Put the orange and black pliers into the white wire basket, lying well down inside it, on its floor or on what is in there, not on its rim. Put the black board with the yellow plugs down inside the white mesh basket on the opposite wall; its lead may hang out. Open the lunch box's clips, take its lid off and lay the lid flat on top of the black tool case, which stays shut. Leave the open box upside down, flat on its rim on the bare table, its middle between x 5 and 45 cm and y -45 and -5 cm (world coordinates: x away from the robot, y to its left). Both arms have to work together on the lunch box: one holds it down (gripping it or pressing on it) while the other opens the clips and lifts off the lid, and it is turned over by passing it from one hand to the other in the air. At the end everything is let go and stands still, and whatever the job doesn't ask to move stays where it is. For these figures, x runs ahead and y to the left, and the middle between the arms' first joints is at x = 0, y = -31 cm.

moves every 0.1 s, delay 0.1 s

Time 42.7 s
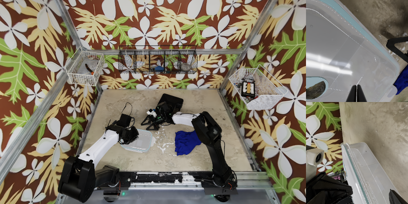C551 R482698352411538475539592503083 L473700335539589521577455546000

R492505486 L451551419463497527500
R494502490 L450551419463497527500
R495491494501500503500 L450551419463498527500
R496483494501499504500 L450551419463498527500
R496475494502498506500 L451551419463497527500
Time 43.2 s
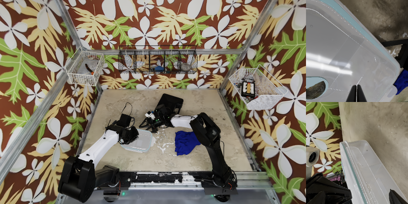C551 R479700349411537475538592503083 L473700335539589521577455546000

R495468495503498507500 L451551419463497527500
R496469494503498507500 L450551419463497527500
R496469494503497507500 L450551419463498527500
R496469494503497507500 L450551419463498527500
R496469494503497507500 L451551419463497527500
R496470494503497507500 L451551419463497527500
R496469494503497507500 L450551419463497527500
R496470494503497507500 L450551419463498527500
R496471494503497507500 L450551419463498527500
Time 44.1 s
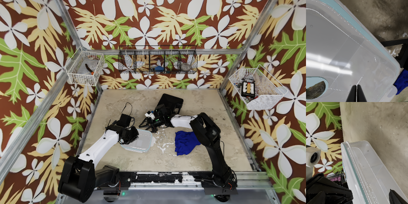C551 R479699349410537476538593503083 L473700334539589521577455546000

R496472495503497507500 L451551419463497527500
R495472496503497507500 L450551420464497527500
R495473497503497507500 L450551421464497528500
R495474498503497507500 L450552421464497528500
R495476498504497507500 L451553422464497528500
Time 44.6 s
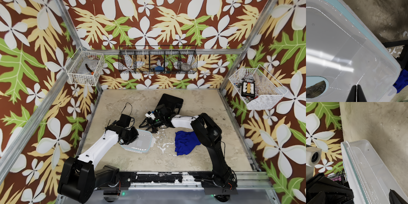C551 R479699348410538476538592502083 L472700334539590521577456546000

R495478499504497507500 L451553423464497527500
R495480499504497506500 L451554423465497527500
R496481499504497506500 L451554424465497527500
R496483500503497506500 L451555424465497527500
R496485500503497506500 L452556425465497527500
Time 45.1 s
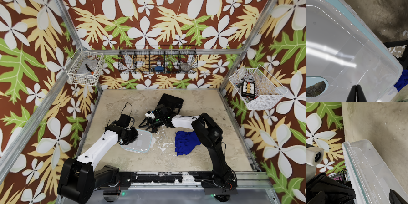C551 R479697348410537477538593502084 L472699333539590520577456546000

R496486500503497505500 L452556425465497527500
R496486500503497505500 L452556425465497527500
R496478503505497507500 L452556425465497527500
R495471505506496509500 L452556425465497527500
R495463508508496511500 L452557425465498527500
R495456512510496513500 L452557426465497527500
R496456516511497513500 L452558426465498527500
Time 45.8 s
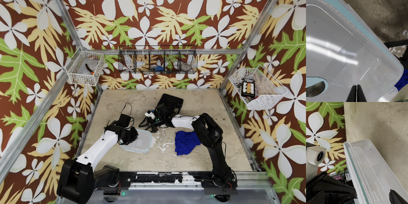C551 R478695348410536476536593503084 L472698333539590520577456546000

R497456519511497512500 L452558426465497527500
R498463519510499510500 L448571420460497530500
R501501513 L447577419460497531500
R502547508491504489500 L453558435468498527500
R503601522479512475500 L447562430467497530500
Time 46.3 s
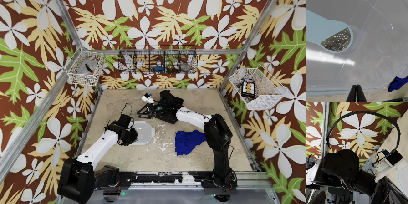C551 R477652348405508469496593536083 L472699331539591516577458548000

R502631534472517467500 L452556432469498528500
R501635539471520466500 L452561431469498528500
R500634542471520465500 L456552436471499525500
R499635543471521465500 L455552436471499525500
R499638539467522460500 L456551436471499525500
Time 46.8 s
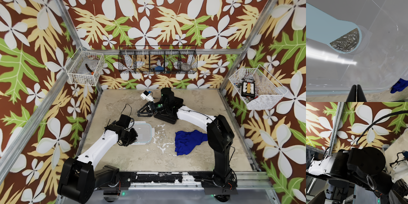C551 R478646346407505463489591539083 L471700330537591515577460549000

R500643535463524454500 L456551436471499525500
R503647534461524451500 L456551436471499525500
R506648535462525450500 L456551436471499525500
R512649540465524453500 L456551436471499525500
R517650544469523455500 L456551436471499525500
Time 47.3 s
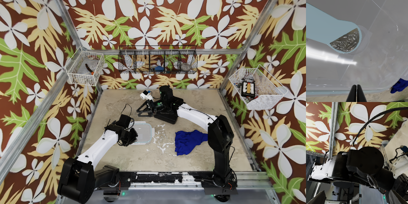C551 R478646346408510463499596530083 L471700330537591515577460549000

R515648541472522458500 L456551436471499525500
R513647540473522460500 L456551436471499525500
R510646534473520461500 L456551436471499525500
R508645532473520461500 L456551436471499525500
R507645531473520461500 L456551436471499525500
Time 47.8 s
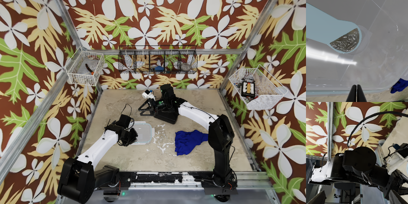C551 R480647349407513465503596527083 L471700330537591515577460549000

R507644531473520461500 L456551436471499525500
R507640529474519462500 L456551436471499525500
R507627524476518465500 L456551436471499525500
R506605518479515469500 L456551436471499525500
R504582512483513474500 L456551436471499525500
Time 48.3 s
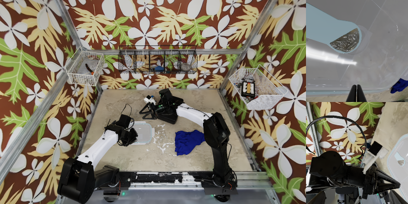C551 R481665354407522469518597516083 L471700330537591515577460549000

R503562510488510479500 L456551436471499525500
R504547507490509483500 L456551436471499525500
R504534505493507486500 L456551436471499525500
R503522503495505490500 L456551436471499525500
R503513502497504493500 L456551436471499525500
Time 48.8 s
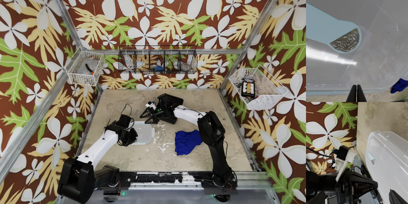C551 R481681356410534473534594504083 L471700330537591515577460549000

R502507501498502496500 L456551436471499525500
R501503501 L456551436471499525500
L456551436471499525500
L456551436471499525500
R499497500 L456551436471499525500
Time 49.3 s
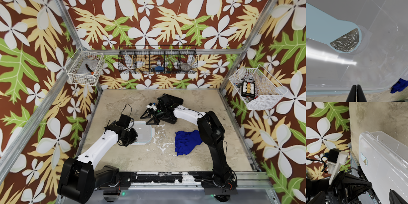C551 R482684356411538475539592501083 L471700330537591515577460549000

R498496500 L456551436471499525500
R499496500 L456551436471499525500
R499496500 L456551436471499525500
R499496501 L456551436471499525500
R499497500 L456551436471499525500
R499495500501500501473 L466539449477499520500
R499494500500500501473 L475526463483499515500
R499489500500500501473 L487508481491500508500
